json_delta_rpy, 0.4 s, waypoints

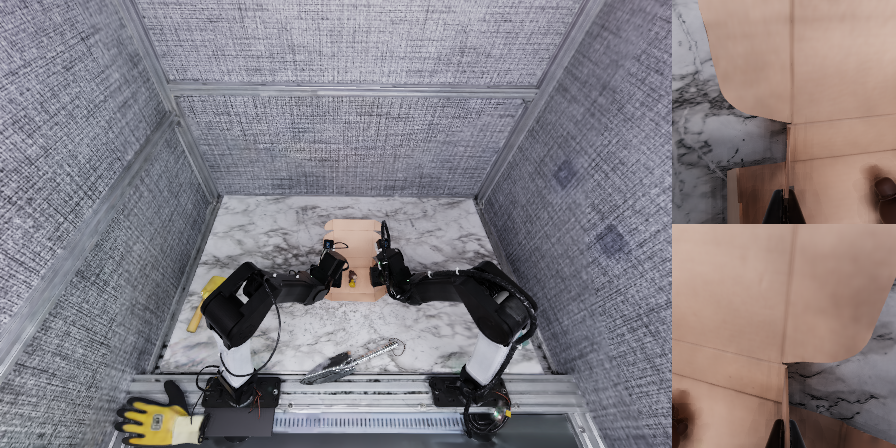R 371 -88 34, 69 23 -68, 24 -97 -8, 3. L 363 75 39, 70 -13 -70, -14 -99 3, 2. Camera -129 60 881, 64 -1 -77, 0 -100 1

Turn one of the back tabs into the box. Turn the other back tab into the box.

{"right": {"position": {"x": -10.7, "y": 2.0, "z": -12.6}, "rotation": {"roll": -5.5, "pitch": 1.6, "yaw": -7.4}, "grip": 0.00}, "left": {"position": {"x": -10.3, "y": -5.0, "z": -14.7}, "rotation": {"roll": 2.4, "pitch": 2.1, "yaw": -0.6}, "grip": 0.00}}
